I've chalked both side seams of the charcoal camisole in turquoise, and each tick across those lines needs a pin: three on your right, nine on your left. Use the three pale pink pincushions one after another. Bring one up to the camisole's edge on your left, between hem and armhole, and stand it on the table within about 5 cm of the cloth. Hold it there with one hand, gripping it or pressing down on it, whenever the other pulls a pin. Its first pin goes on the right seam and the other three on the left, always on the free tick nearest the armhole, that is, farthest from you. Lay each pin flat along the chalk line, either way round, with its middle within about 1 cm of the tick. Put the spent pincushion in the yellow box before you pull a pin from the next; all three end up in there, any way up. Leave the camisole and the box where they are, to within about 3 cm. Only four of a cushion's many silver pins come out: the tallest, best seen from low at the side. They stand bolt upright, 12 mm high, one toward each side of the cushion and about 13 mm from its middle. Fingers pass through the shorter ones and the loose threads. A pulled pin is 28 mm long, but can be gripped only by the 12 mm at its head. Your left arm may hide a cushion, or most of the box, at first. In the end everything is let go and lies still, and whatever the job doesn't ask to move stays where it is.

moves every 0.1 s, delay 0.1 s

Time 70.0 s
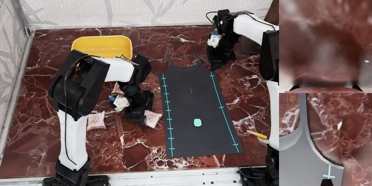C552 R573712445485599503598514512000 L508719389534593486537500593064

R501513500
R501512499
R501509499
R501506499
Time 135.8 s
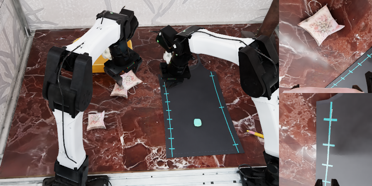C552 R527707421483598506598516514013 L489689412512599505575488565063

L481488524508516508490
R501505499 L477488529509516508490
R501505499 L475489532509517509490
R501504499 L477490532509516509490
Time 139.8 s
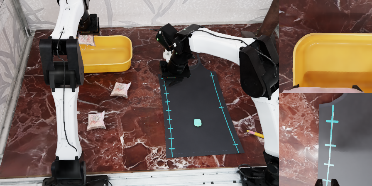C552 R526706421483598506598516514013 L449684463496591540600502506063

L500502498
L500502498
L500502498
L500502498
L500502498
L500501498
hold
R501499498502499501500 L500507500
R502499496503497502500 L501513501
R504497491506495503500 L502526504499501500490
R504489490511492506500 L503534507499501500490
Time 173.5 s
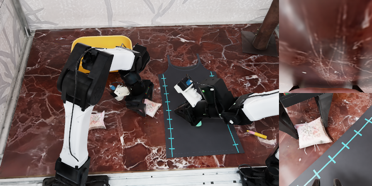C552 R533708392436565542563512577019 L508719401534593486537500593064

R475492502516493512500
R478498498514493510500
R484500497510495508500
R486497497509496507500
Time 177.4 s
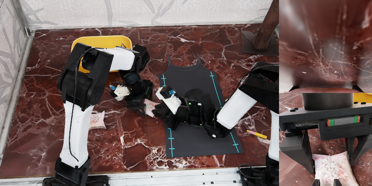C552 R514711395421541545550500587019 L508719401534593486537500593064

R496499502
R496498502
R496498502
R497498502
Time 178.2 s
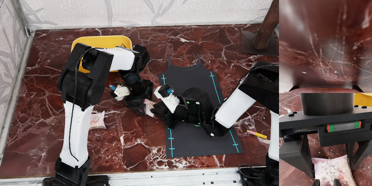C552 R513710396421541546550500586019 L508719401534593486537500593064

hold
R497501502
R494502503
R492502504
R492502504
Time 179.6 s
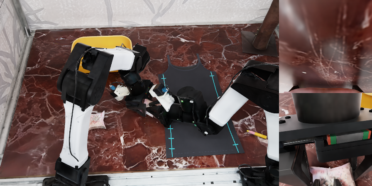C552 R509712398421541546550500586012 L508719401534593486537500593064

R500500499500500500495
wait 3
R501496500
R501491500
R503484498
R505477497
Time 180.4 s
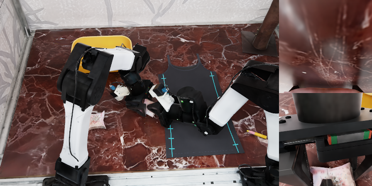C552 R509712398421542546551500586001 L508719401534593486537500593064

R512477496496502498500
R519481496492504497500
R523492499485507493500
R524502504479509491500
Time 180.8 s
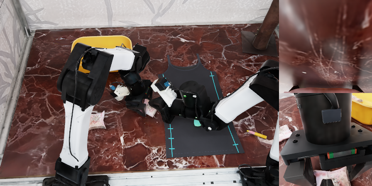C552 R510704397422543546552503586001 L508719401534593486537500593064

R522508508476511489500
R520506512475512489500
R519504510474512489500
R519503508474512490500
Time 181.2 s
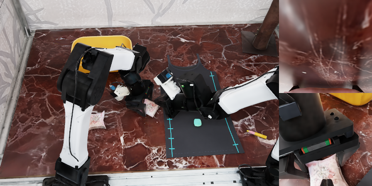C552 R515705400432559543562514577001 L508719401534593486537500593064

R519504506473512490500
R520505505473511490500
R519506504472511490500
R520511503471511489500
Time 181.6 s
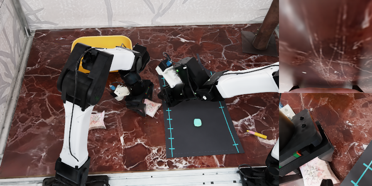C552 R518703405442573537572525564001 L508719401534593486537500593064

R521515501470511488500
R522514500470511488500
R521512499470511489500
R521510499470511489500
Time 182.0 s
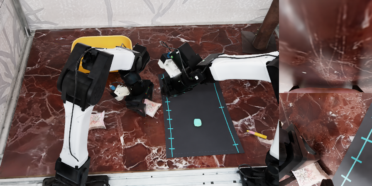C552 R522705410453585524582532548001 L508719401534593486537500593064

R520512498471511489500
R519513497471511489500
R515517494477508492500
R511518491483505494500
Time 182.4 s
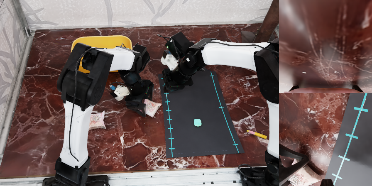C552 R524707414463592508589534530001 L508719401534593486537500593064

R508516489488502496500
R504511494492501498500
R502506498494501500500
R502505499496501500500
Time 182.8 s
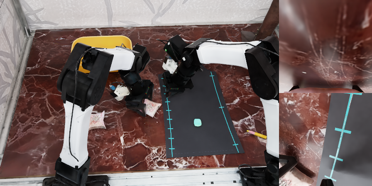C552 R526713413467594500592532524001 L508719401534593486537500593064

R502506498497500501500
R502507498497500501500
R502510498497500500500
R504510497496500500500
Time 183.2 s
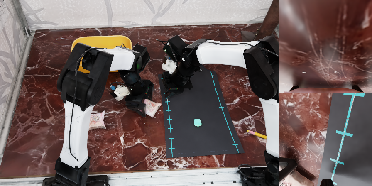C552 R525714413467594500592532524001 L508719401534593486537500593064

R505509496496500499500
R506506496496500500500
R505505495496500500500
R506505495496500499500
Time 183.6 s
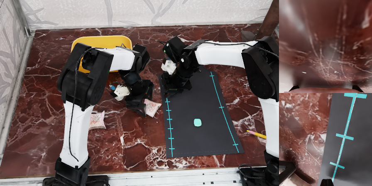C552 R525715414466594500591533524001 L508719401534593486537500593064

R506505494496500499500
R506505495496500499500
R505505496497500499500
R503503497
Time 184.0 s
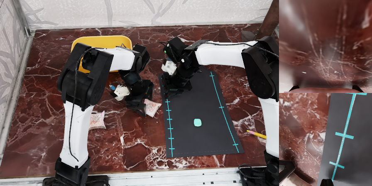C552 R525715413466594499591533523001 L508719401534593486537500593064

R502501497
hold
hold
hold
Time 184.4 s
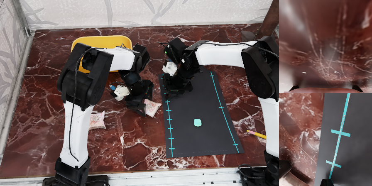C552 R526716412467594497592533522001 L508719401534593486537500593064

hold
R500499500500500500514
R500499501500500500512
R500499501500500500508
hold
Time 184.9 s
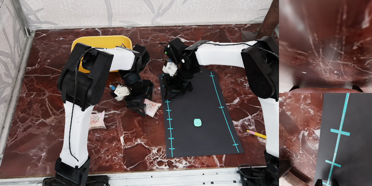C552 R526716412467594497592533522013 L508719401534593486537500593064

hold
R499499501
R500491501
R502483500502500501500
R501475499507497503500
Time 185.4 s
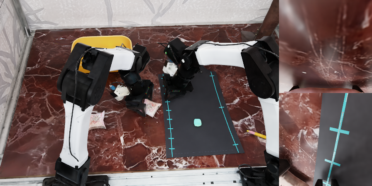C552 R527716412467594496592533522013 L508719401534593486537500593064

R500467499513494506500
R498463499520491509500
R496464501525490511500
R491468503528489511500
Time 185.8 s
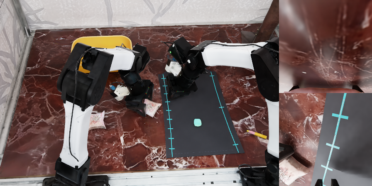C552 R529711409464593501590534528013 L508719401534593486537500593064

R488472503529488511500
R486474503530488512500
R485475503531488512500
R484476501531489513500
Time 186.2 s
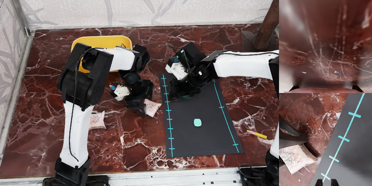C552 R529708405456589515582533546013 L508719401534593486537500593064

R481476501532489514500
R481478501532489515500
R481479502532489515500
R481480504533489516500
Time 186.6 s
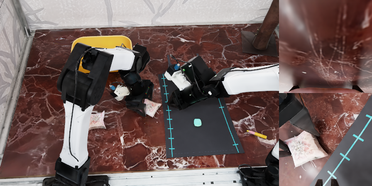C552 R527708400446580527573528563013 L508719401534593486537500593064

R481480505533489517500
R481480506533490517500
R481478508531491517500
R481478509528493516500
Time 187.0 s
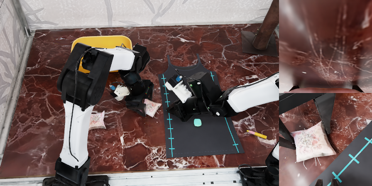C552 R526712396436568536562519576013 L508719401534593486537500593064

R483481508524494514500
R485482506521494512500
R487483505520494512500
R489482505517496511500
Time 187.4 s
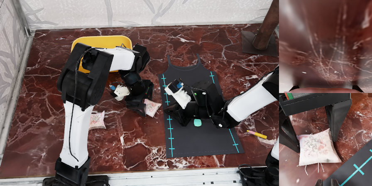C552 R524713397428556541555510583013 L508719401534593486537500593064

R490483503515497510500
R490482502514497509500
R490482502511497508500
R492484502509498507500
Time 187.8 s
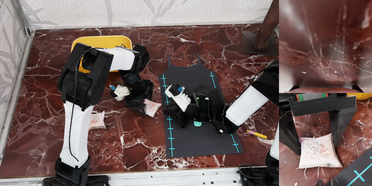C552 R523713397425549544552504585013 L508719401534593486537500593064

R493485502507499506500
R495487501505499505500
R496489500504499504500
R496490500504499504500
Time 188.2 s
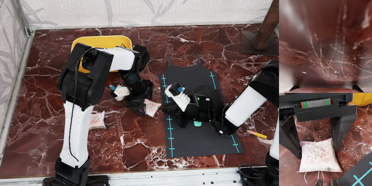C552 R522712398423546545551501586013 L508719401534593486537500593064

R496490500503500504500
R497492500502500503500
R498496500
hold
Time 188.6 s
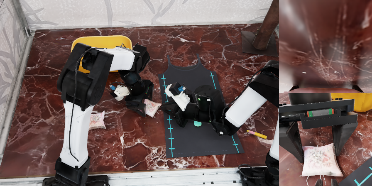C552 R521710397422542546551500586013 L508719401534593486537500593064

hold
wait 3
R494501504
R488502508
R481502512
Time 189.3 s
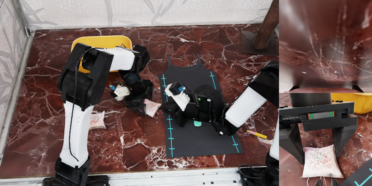C552 R521709397421541546550500586013 L508719401534593486537500593064

R479502514
R481503513
R488504509
R491505508
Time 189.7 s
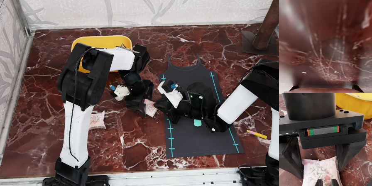C552 R515709400420540545549500587013 L508719401534593486537500593064

R492505508
R490505509
R492504507
R492505507
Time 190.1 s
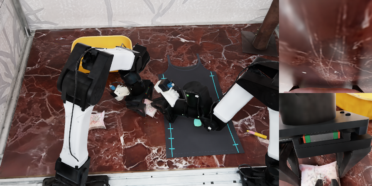C552 R512710402421540545550500587013 L508719401534593486537500593064

R492505507
R491505508
R493504506
R496502505
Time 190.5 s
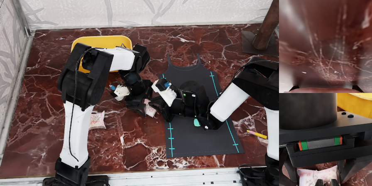C552 R510711403421541545550500587013 L508719401534593486537500593064

R497502504
R498502504
R498502504
R497502504
R498502503
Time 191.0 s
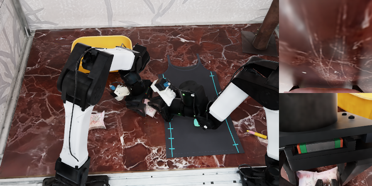C552 R510711404421541545550500587013 L508719401534593486537500593064

R499502502
hold
hold
hold
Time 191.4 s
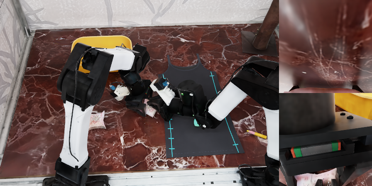C552 R510712404421542546551501586013 L508719401534593486537500593064

hold
hold
R500500500500500500488
R500500500500500500488
hold
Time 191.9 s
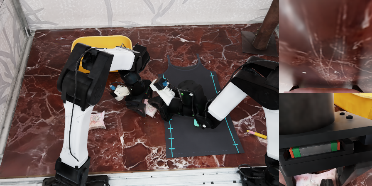C552 R510712404422542546551501586002 L508719401534593486537500593064

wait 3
R500495499
R501490499
R503483498
R505476497
R512475494497502499500
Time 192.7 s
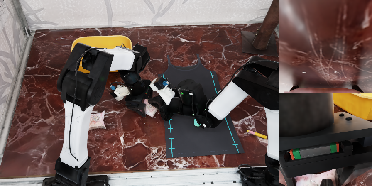C552 R510710404422542546551501586001 L508719401534593486537500593064

R519479492493504497500
R522490492486507494500
R524500493480509492500
R524508495476511490500
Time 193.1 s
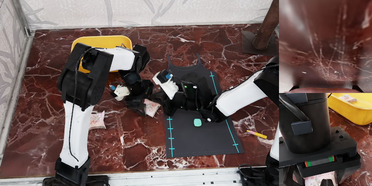C552 R512703403423546545553506585001 L508719401534593486537500593064

R522507498475513489500
R520504500475514489500
R521503500475514489500
R523504499474514489500
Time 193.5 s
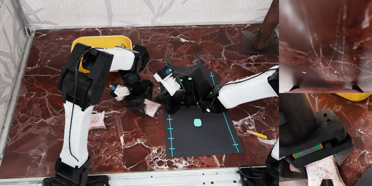C552 R515704402433563540563519576001 L508719401534593486537500593064

R524505497474514489500
R524505496474514489500
R522505494474513489500
R522508492473512489500
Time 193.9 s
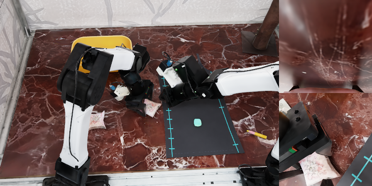C552 R519704404444576533574528561001 L508719401534593486537500593064

R522512491472512489500
R523515489471512488500
R522514489471512488500
R520513489471512489500
